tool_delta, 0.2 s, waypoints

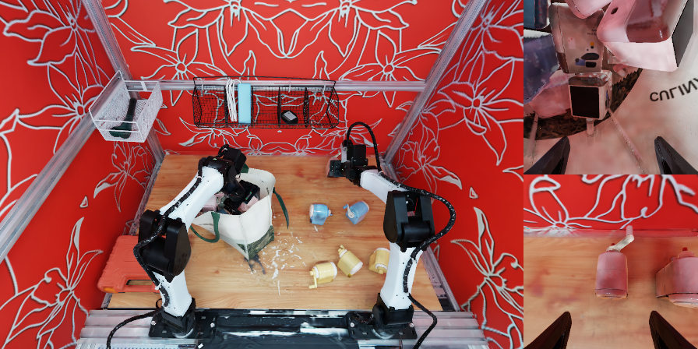R 342 765 709, 0 66 75, 100 0 0, 71. L -36 712 467, 43 90 4, 59 -32 74, 77. Camera 880, 0 76 65, 100 0 0

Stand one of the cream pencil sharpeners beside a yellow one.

R500500500500500500501 L507488509504501495499
